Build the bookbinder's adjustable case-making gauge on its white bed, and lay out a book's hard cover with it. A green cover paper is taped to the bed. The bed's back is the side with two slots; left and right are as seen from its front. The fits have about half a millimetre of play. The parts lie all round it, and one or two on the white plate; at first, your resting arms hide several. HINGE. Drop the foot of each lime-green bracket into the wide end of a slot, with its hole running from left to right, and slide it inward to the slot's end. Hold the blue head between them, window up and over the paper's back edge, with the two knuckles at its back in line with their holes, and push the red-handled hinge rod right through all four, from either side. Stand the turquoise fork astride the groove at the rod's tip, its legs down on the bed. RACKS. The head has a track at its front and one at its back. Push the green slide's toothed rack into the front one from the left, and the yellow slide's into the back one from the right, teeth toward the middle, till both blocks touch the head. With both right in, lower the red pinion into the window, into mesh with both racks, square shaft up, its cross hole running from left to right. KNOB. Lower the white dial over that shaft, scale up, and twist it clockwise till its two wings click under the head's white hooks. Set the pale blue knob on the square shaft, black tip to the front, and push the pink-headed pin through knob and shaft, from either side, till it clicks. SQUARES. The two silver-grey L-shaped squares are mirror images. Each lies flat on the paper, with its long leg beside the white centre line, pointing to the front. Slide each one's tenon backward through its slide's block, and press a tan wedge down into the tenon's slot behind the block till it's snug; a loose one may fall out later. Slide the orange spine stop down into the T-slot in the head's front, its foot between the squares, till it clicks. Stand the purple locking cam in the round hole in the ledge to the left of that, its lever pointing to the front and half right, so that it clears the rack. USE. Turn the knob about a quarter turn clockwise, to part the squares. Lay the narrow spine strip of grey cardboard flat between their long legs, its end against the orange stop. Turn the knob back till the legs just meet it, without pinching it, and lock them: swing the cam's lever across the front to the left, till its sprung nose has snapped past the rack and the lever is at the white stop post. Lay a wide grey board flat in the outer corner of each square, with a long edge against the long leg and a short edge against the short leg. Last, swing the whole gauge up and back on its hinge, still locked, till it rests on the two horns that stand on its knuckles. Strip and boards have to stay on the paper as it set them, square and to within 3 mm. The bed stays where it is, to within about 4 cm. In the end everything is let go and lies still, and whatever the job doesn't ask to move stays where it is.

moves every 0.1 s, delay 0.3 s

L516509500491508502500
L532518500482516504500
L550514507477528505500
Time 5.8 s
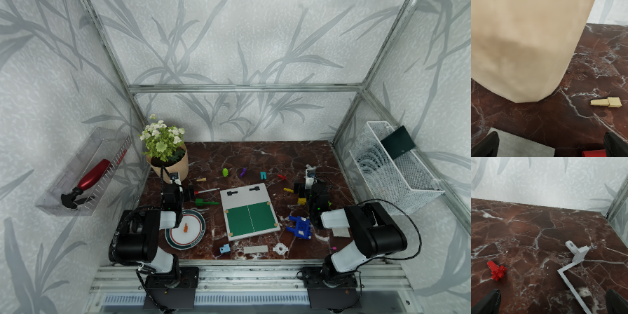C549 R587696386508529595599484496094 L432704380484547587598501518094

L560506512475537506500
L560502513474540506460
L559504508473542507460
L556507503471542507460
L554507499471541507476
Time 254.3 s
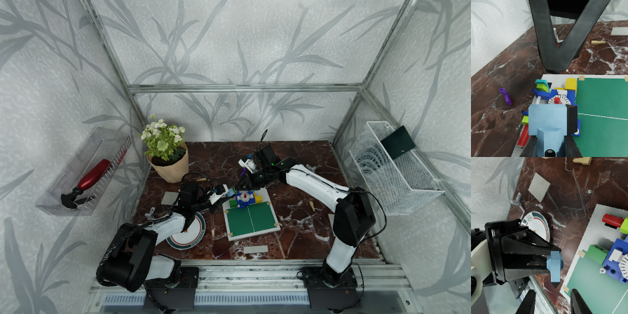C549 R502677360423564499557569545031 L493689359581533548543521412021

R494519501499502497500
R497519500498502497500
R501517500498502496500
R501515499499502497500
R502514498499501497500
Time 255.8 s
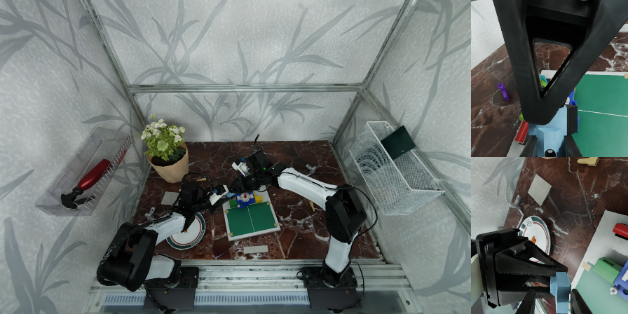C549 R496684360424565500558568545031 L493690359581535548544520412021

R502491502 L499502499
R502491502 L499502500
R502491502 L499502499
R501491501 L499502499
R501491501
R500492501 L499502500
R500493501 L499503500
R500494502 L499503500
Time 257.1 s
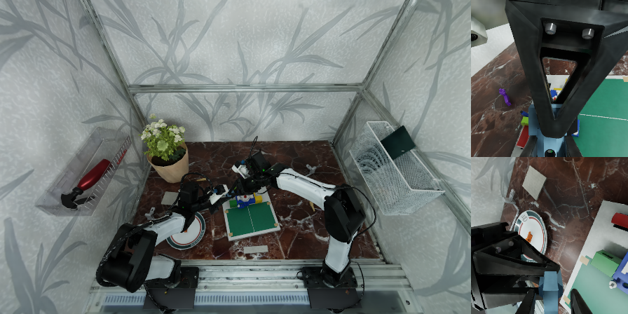C549 R497685359426567498560568543031 L494688358581533547543521412021

R498497503
R498498502
hold
hold
hold
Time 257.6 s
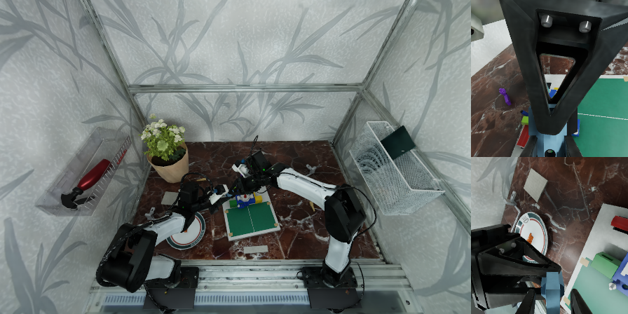C549 R497684360425566499559568544031 L494688359581533548543521412021

hold
R500501499500500500469
R500501499500500500469
R500501499500500500487
R500501498500500500491
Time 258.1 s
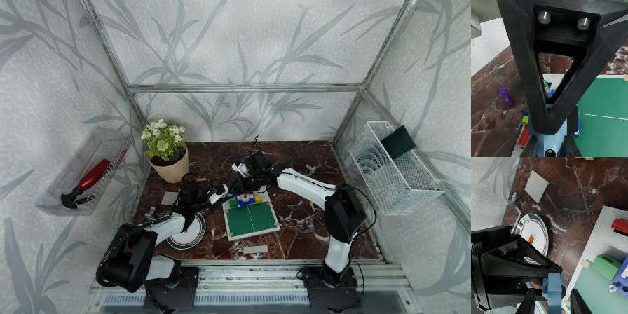C549 R496684360425566499559568544013 L493689359581534548543521412021

R500501498500500500491
R500501499500500500491
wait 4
L500501499499500500515
L501502499499500500515
L498502496498501500514
R501502499 L495502493
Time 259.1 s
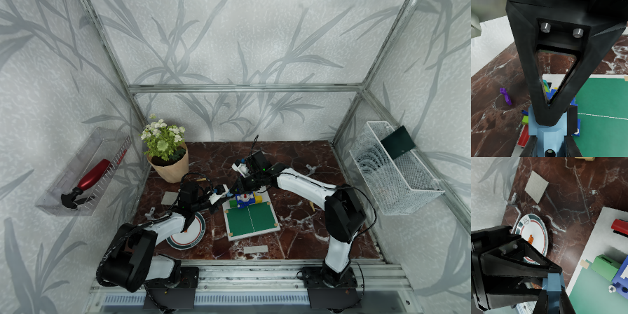C549 R496684360425566499559568545010 L493689359581534548543521412022

R505507497498501497491 L489503488495501501500
R508511496497502494491 L484503483494501502500
R522515499496506482491 L476507477486495504500
R535517502496510471491 L469514472479489506500
R545511507497515460491 L459518469470480510500
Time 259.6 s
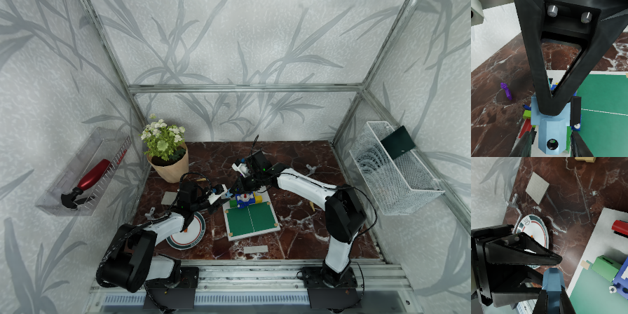C549 R496684360425566500559568544010 L491690359580536549545519413035

R550506510499517454491 L450521469463471513500
R546509510499518452491 L448517474462466514500
R543517507497517451491 L449511478463464514500
R535525505496515457491 L451511479464464514524
R530526504497513463491 L452511478464464514524
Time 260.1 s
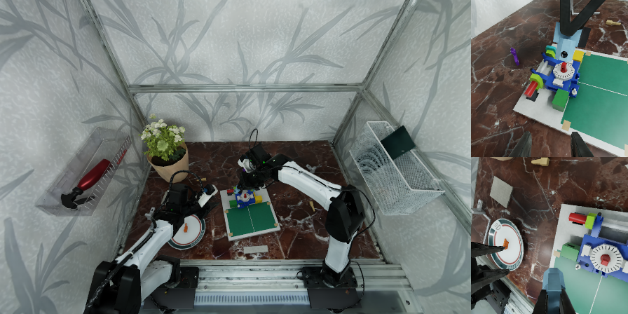C549 R507680365452586514584542534010 L476689352562556555564504423035

R522527503498511470491 L453510477465464514514
R513527504499509476490 L454510476464464514500
R505530503499505484491 L454509476465464514500
R501534502499502490490 L454506476466465513500
R504533498498501492491 L454504478469468512500
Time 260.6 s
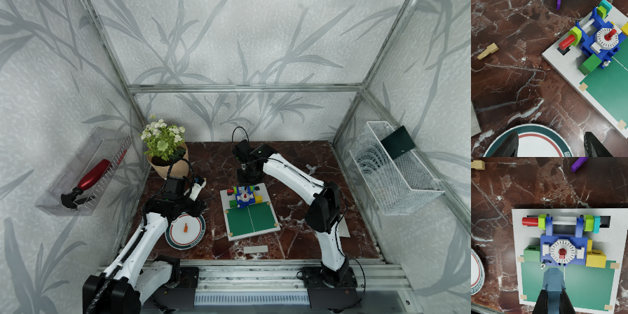C549 R511683369486597519597510520010 L461688349529584546590494456059

R505532497497500492491 L456502479472471511500
R506524496497500493491 L464502484479478508500
R505517497498500494491 L471501489485484506500
R505516496498500494491 L482500490490491504500
R505514497498500494491 L491499491494495502500
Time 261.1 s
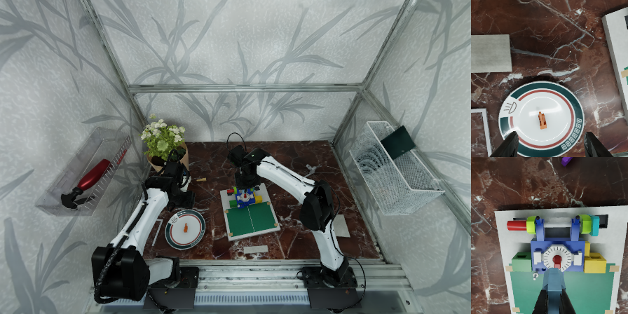C549 R512690369491598518598506518010 L446688348506597524600496491059

R505512497498500494491 L497499490496497501500
R505511497498500494491 L498500490496498501500
R505511497498500494491 L498499491497498501500
R504511497498500494491 L498499491497498501500
R504511497497500495491 L498499493497498501500
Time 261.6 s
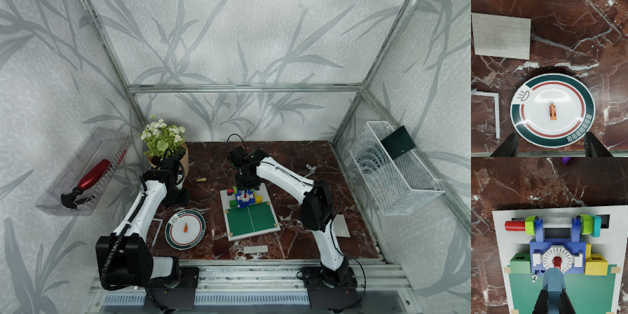C549 R512692369491598518598505518010 L441688347501599516600499500059

R503508497498500496491 L499499495
R502502499 L499498498
R500496501
R499496501
R498496501
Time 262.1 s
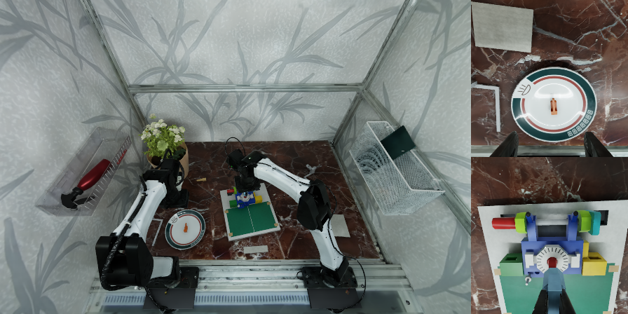C549 R513695368497599516598500518010 L441689345499599513600500502059

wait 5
R499501501500500502491
R498502502501501502491
R498504502
R499506501
R500508499
R501508499
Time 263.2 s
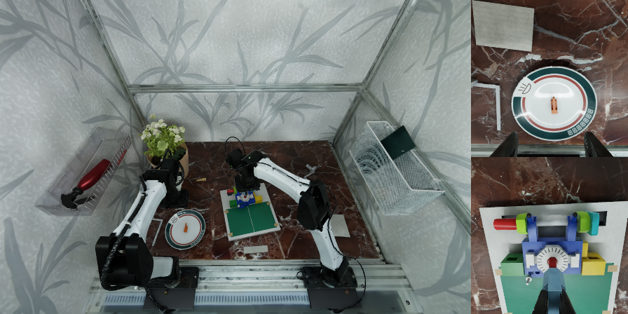C549 R512694369496598517598501518010 L441688345499599513600501503059

R501506499
R500504500
R501504499
R501503499
R501501499
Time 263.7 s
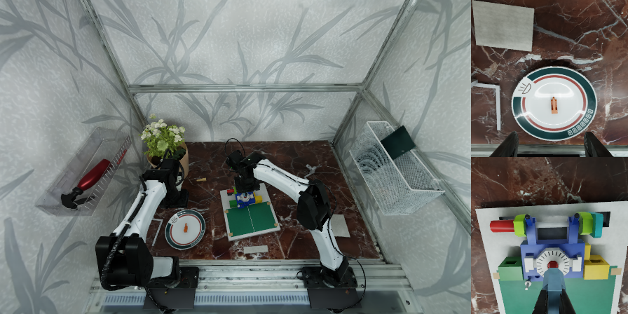C549 R513697369497599517598500517010 L441688345499599513600501503059

R501498499
R501497499
R501497499
R501496499
R501495499
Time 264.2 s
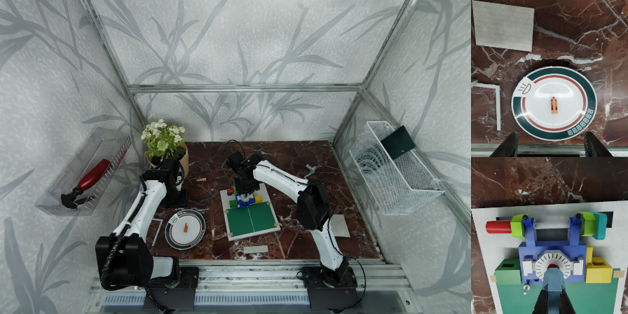C549 R513699369497599517598500517010 L441688345499599513600501503059

R501494499
R501495499
R501497499
hold
hold
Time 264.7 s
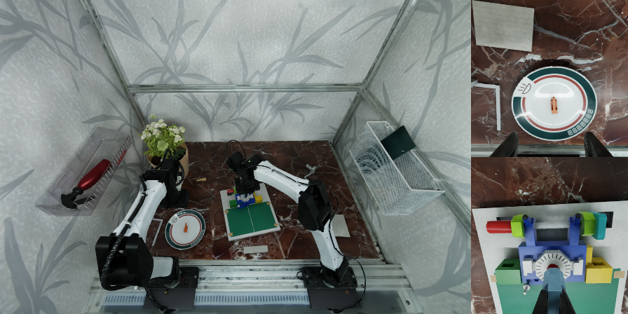C549 R513698369496598518598501517010 L441688345499599513600501503059

hold
R498503502500501500491
R497505505502501501491
R497509504503501500491
R497512503504501500491
R499511501503500499491
R499507499501500499491
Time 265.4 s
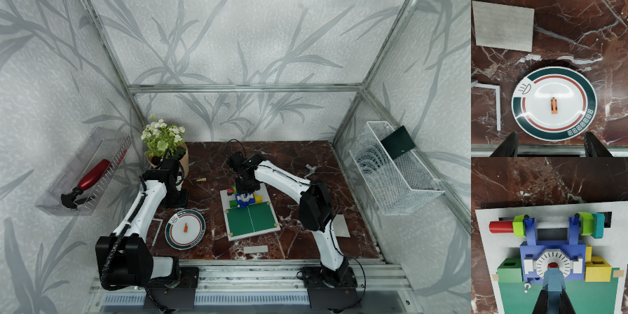C549 R513699369495598518599502517010 L441688345499599513600501503059

R500504499
R500504499
R500504498
R500504499
R500504499
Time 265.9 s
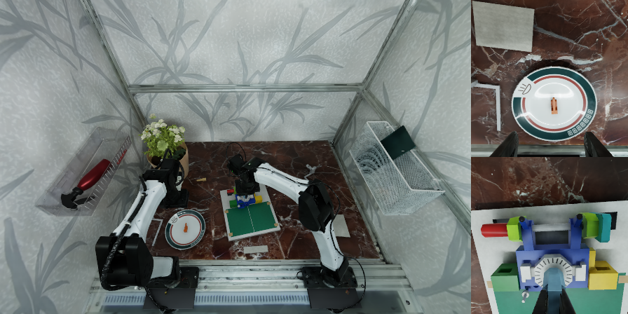C549 R513702369495598519599502516010 L441688345499599513600501503059

R500504499
R500504499
R500504499
R500504499
R500504499
R501504499
R501504499
R501504499
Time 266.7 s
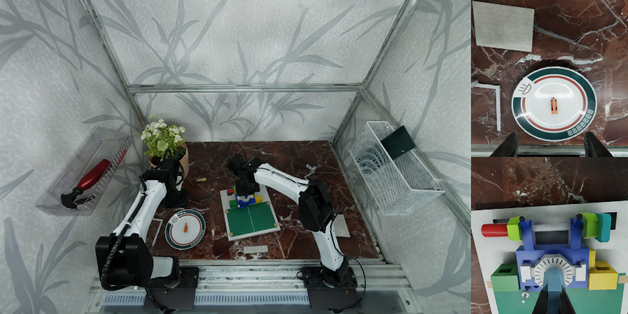C549 R513702369496598520599501516010 L441688345499599513600501503059

R501504499
R501504499
R501502499499500499514
R500501500500500500511
R500501500500500500509
R499498501
R498497503
R499497503
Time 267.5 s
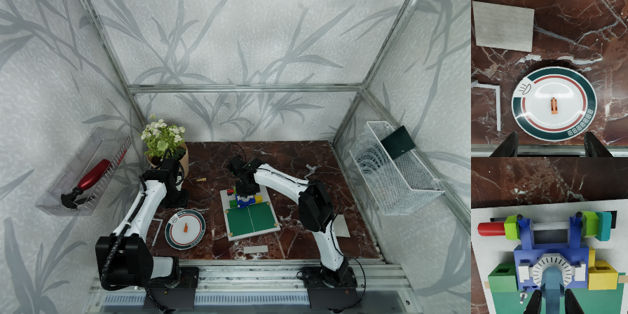C549 R513703368496598519599500517021 L441688345499599513600501503059

R499497503
R499497503
R499497503
R499497502
R499497502
R499497502
R499497502
R499497502
R499497502
R501494500500500499500
R503490497499500498500
R505484494498500498500
R507481491497499497500
R509475489497495497500
R508467488499491498500
R528472478499482498500
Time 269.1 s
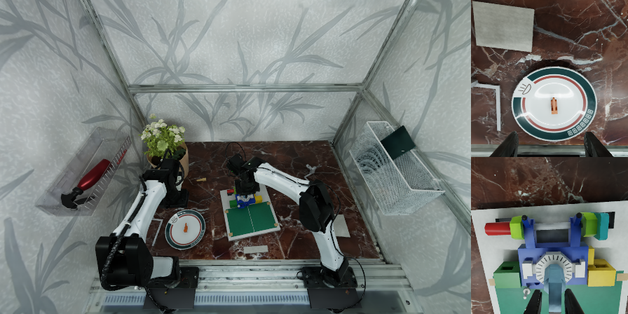C549 R513700368496598520599501517021 L441688345499599513600501503059

R548477468498474497500
R567489457496467494500
R573499457494464493500
R573510457493460492510
R572514455491458491510
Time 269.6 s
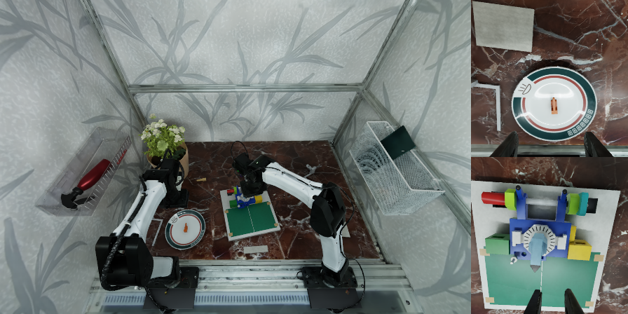C549 R525691359497599517594497535021 L441688345499599513600501503059

R571514454490455490506
R571512454490454490500
R573512453489453490500
R574513452488453490500
R575513451488453489500
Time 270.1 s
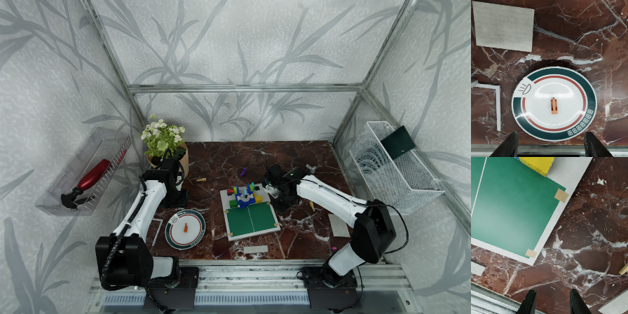C549 R553695345504600509572491569030 L441688345499599513600501503059

R575514450487452489500
R574515452488454489500
R573516455489455489500
R566522460491464491500
R559529465492472492500
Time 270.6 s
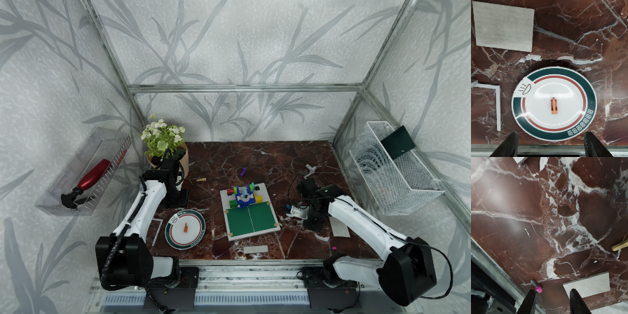C549 R585699328512599504528493596030 L441688345499599513600501503059

R536532472492484496500
R516531479492493499500
R502520489494494501500
R499512493496497501500
R499507494497497501500
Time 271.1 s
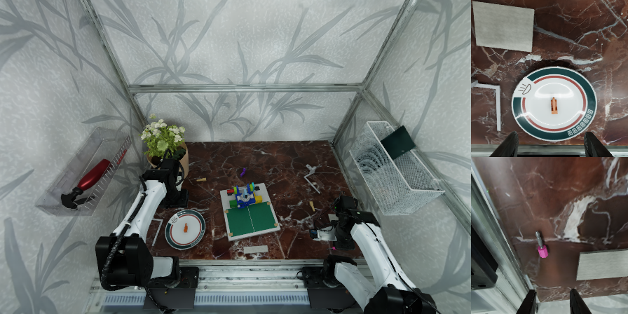C549 R606708316521598502509496599030 L441688345499599513600501503059

R498506492496498501500
R498507490495498502500
R498507490495499502500
R498505491496499501500
R498503494497499501500
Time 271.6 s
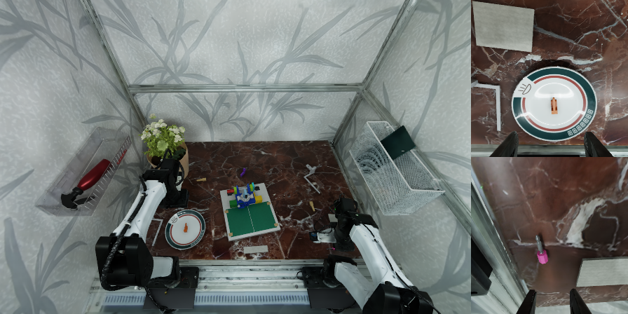C549 R606710316521598503506496600030 L441688345499599513600501503059

R498501496
R498501496
R498501497
R499500498
hold
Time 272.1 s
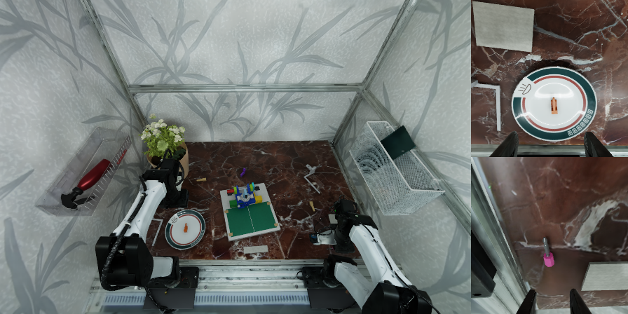C549 R606712314521598500505499600030 L441688345499599513600501503059

hold
hold
hold
hold
R501505505502497500500
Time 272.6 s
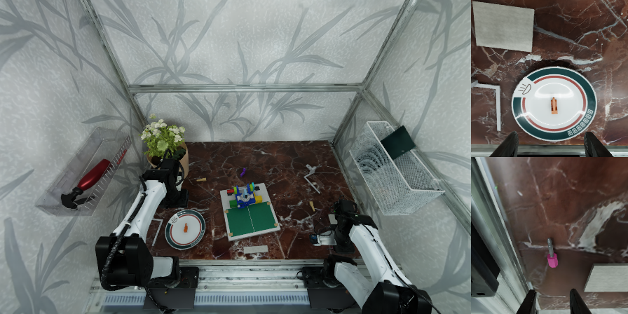C549 R606712313520598499505500600030 L441688345499599513600501503059

R503510509504494499500
R504517510504492499500
R505521510504491499500
R505520509504495500500
R505518508503498500500
R504513506
R503510504502500500500
R502506504
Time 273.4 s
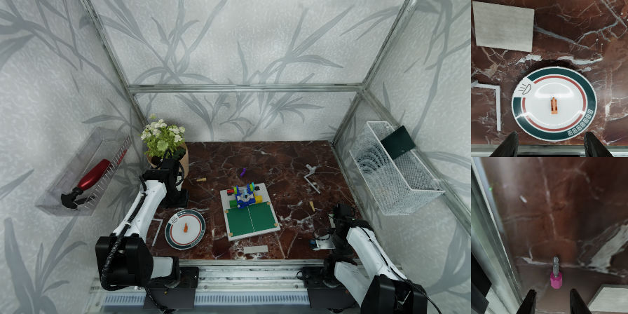C549 R607719313521598499498501600030 L441688345499599513600501503059

R501502505
R501500506
R501501504
R501501504
R501501504
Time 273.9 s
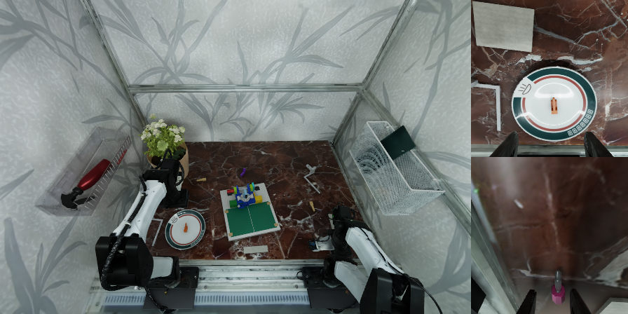C549 R607722312521598499498502600030 L441688345499599513600501503059

R501500503
R500500502
hold
hold
hold
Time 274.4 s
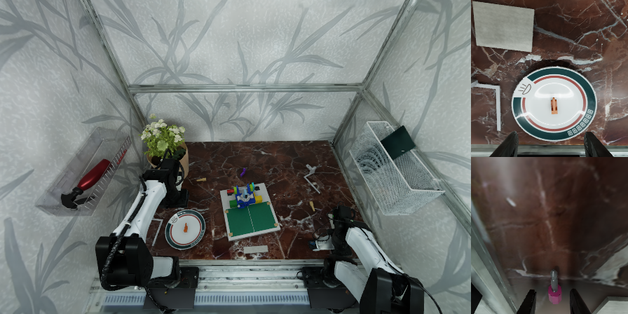C549 R608722313521598500498500600030 L441688345499599513600501503059

hold
R500500500500500500470
R500500500500500500470
R500500500500500500487
R500500500500500500491
R500500500500500500491
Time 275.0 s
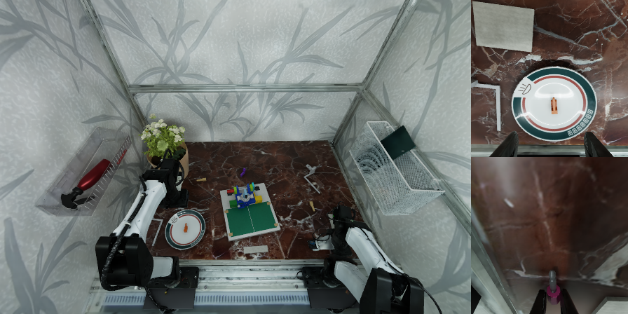C549 R607722314520598500498500600010 L441688345499599513600501503059

R500500500500500500491
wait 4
R498490494498505501491
R496480488496509501491
R476470504498511501491
R458463524503510499491
R438470539504504500491
R431481540503504500491
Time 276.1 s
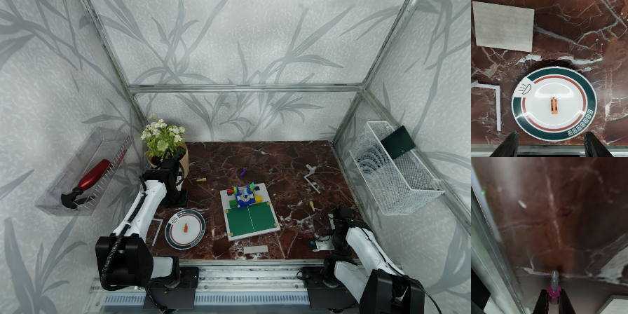C549 R606720312520598498501502600010 L441688345499599513600501503059

R430489537501503500491
R429490537502500500491
R428488540503499501491
R428488540502498501491
R427489539502497501491
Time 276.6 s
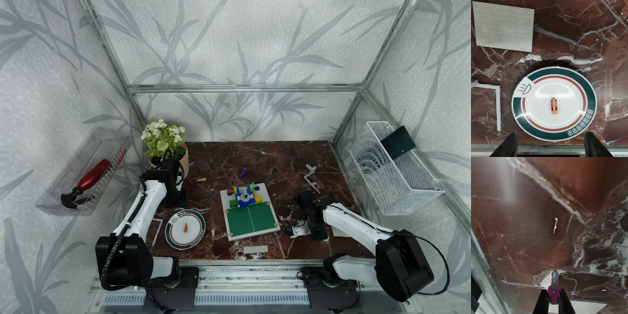C549 R581712326521598499490504599010 L441688345499599513600501503059

R428490537501497500491
R432496534501497501491
R437502532501497501491
R458511521501499501491
R473516512501499501491
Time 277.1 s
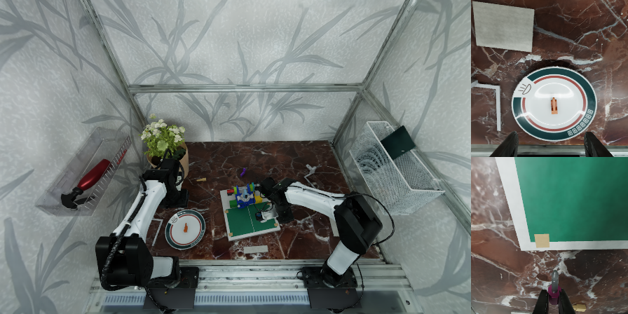C549 R551710344520598503480500598010 L441688345499599513600501503059

R490516502500500500491
R495514500500501499491
R496509498
R497507497
R497504497
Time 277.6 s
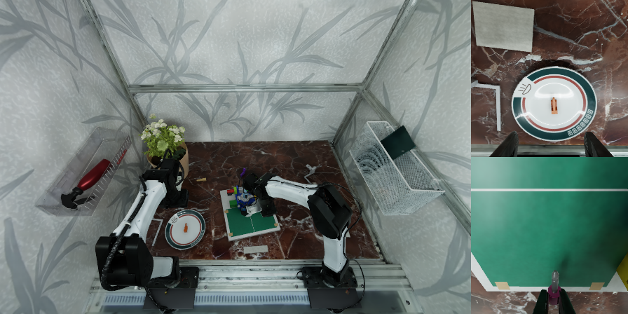C549 R538715351519598505477500597010 L441688345499599513600501503059

R497503498
R497503498
R498503498
R498503498
R499502499
hold
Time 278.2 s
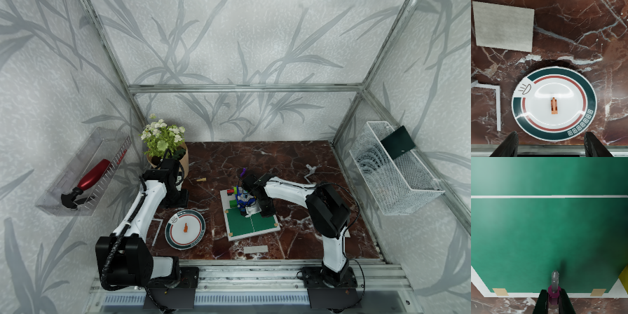C549 R537716351520598504478500598010 L441688345499599513600501503059

hold
hold
hold
R500502501
R499504501
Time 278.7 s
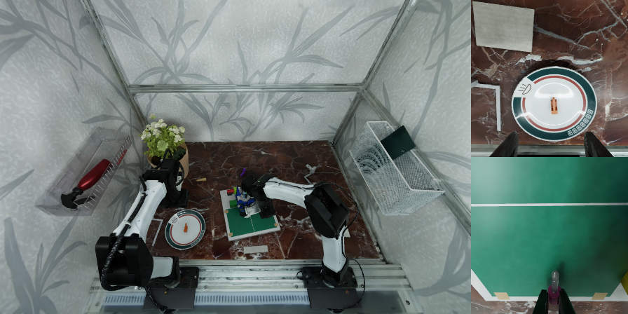C549 R537717350520598504479500598010 L441688345499599513600501503059

R500505501
R500504500
hold
hold
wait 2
R500500501500499500520
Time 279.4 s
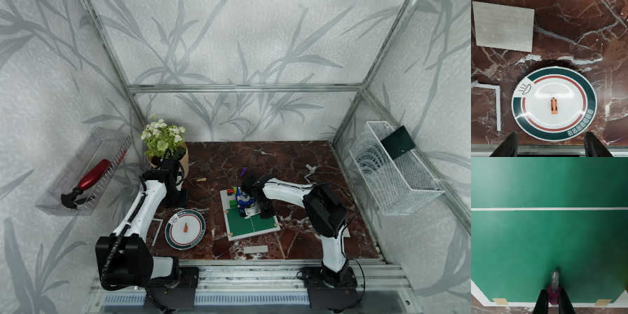C549 R537718350520598504478501598010 L441688345499599513600501503059

R500500501500499500520
R500500501500499500516
hold
hold
hold
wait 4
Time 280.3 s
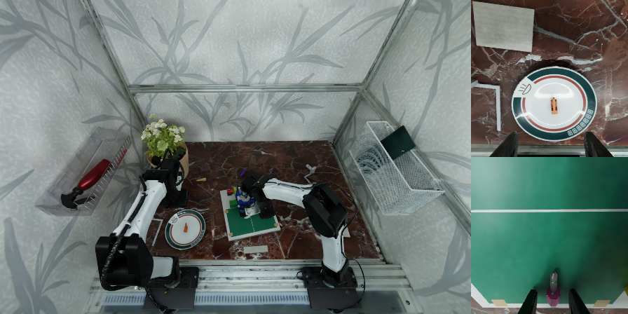C549 R537718350520598504478500598028 L441688345499599513600501503059

R499497499499500503500
R498495499498500506500
R495491500497500510500
R490487500497499515500
R485486502497498525500
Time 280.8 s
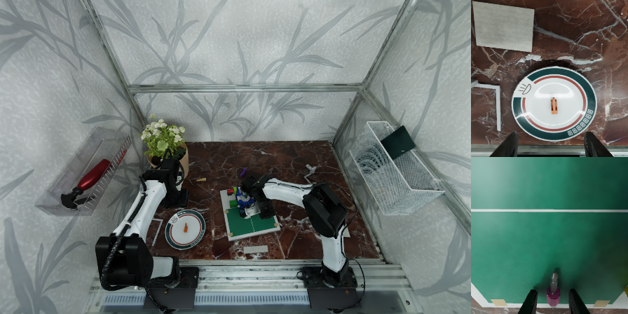C549 R537718350519598504477501597028 L441688345499599513600501503059

R482485504497498534500
R483484505497498538500
R483483506497498539500
R482483505497497539500
R481482504497497539500
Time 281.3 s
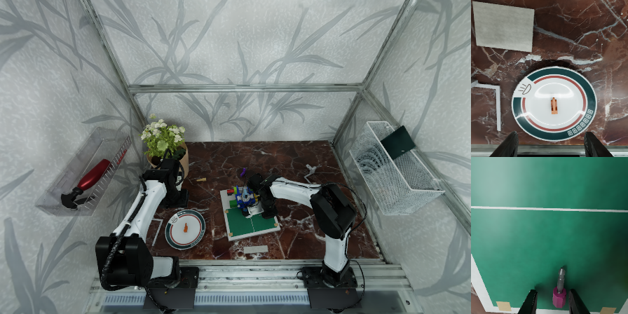C549 R536718349501600497476503597028 L441688345499599513600501503059

R485483505497498538500
R488483506498499536500
R491487506500500527500
R492491506502500519500
R491493506503500515500
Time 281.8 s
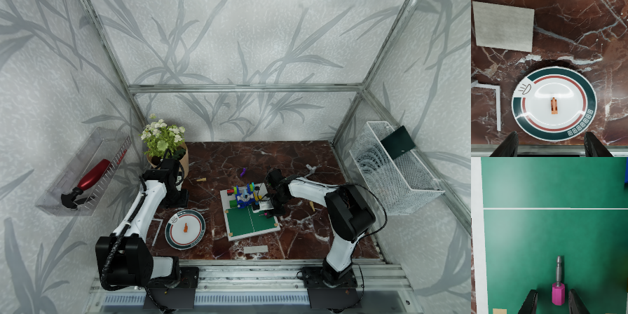C549 R537718349460591488478504597028 L441688345499599513600501503059

R492496504502500512500
R495497503501500510500
R498499502500501507500
R498499501500501505500
R498499501500501504500
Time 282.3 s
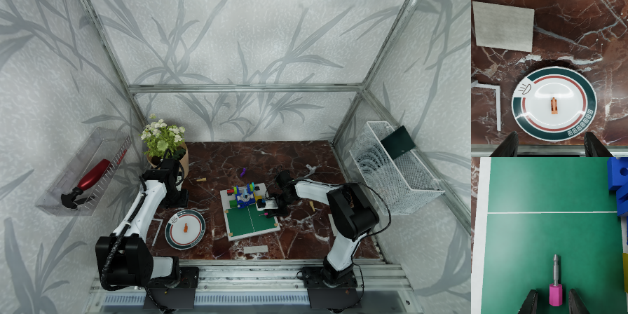C549 R537718350448584487478501598028 L441688345499599513600501503059

R498499500500501503500
R498499500500501503500
R498499500500501503500
R499499500500501503471
R499499500500501502471
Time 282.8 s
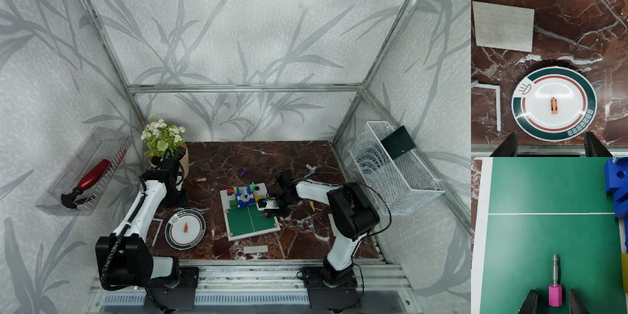C549 R537718350446583487478501598028 L441688345499599513600501503059

R500499501500501501488
R500499501500500501491
R500499501500500501491
R500499500500500500491
R500500501
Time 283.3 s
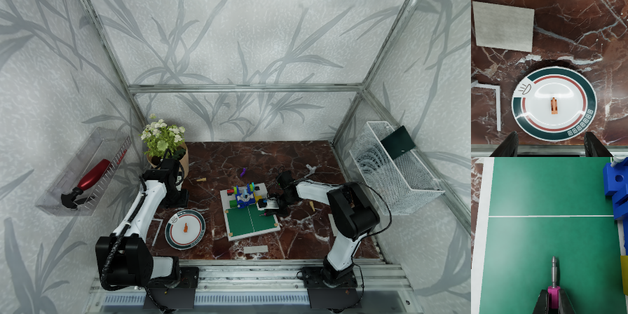C549 R536718350444582487478500598010 L441688345499599513600501503059

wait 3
R503493495497500499491
R505486489494500497491
R504466498494501497491
R501446510496501497491
R493448543502502500491
R489461565506503501491
R485489558504503500491
R482512543
R480515517498501498491
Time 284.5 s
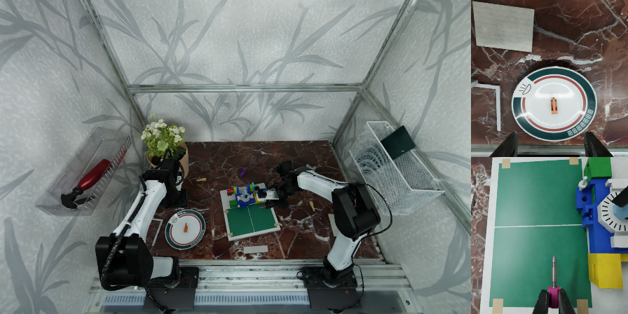C549 R535705358444582487480502598010 L441688345499599513600501503059

R478507507
R478499499501499499491
R480497499
R487497502
R492497505
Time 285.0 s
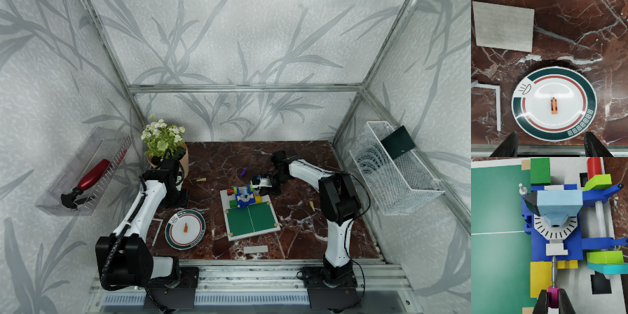C549 R528708370444582488482502598010 L441688345499599513600501503059

R494498506
R494498505
R494497505
R494497505
R495497504
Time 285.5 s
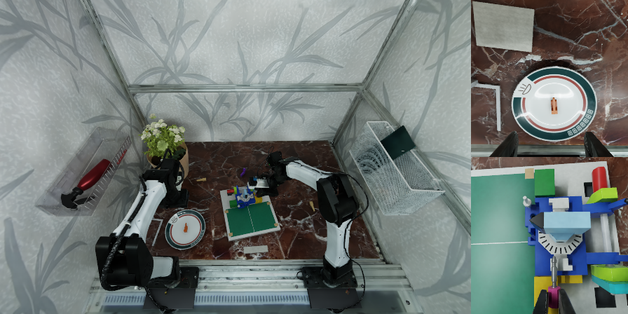C549 R526708369444582488482503598010 L441688345499599513600501503059

R497499502
hold
hold
hold
hold
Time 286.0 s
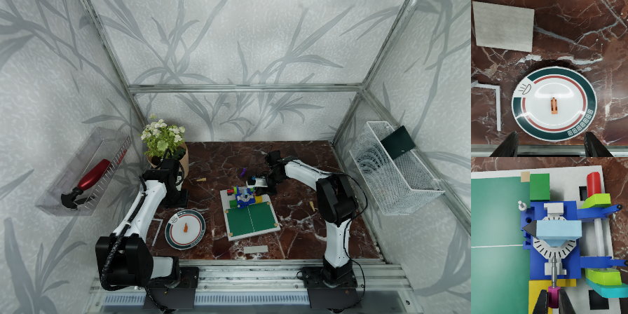C549 R525707371444582489482501598010 L441688345499599513600501503059

hold
R498500501
R496500501
R494500500500499501491
R494500499
R495500499
R495499499
R495499500
